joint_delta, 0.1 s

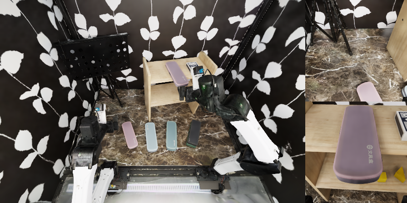R joints 49 82 117 -61 31 16, 297 -101 469, 89 23 -40, 24 -97 -2, 91. L joints 3 34 59 -50 1 1, 217 307 320, 90 0 -44, 0 -100 0, 90. Camera -138 79 887, 64 -2 -77, -1 -100 1

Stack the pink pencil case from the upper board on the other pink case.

R507495490484516508501 L500500500500500500501
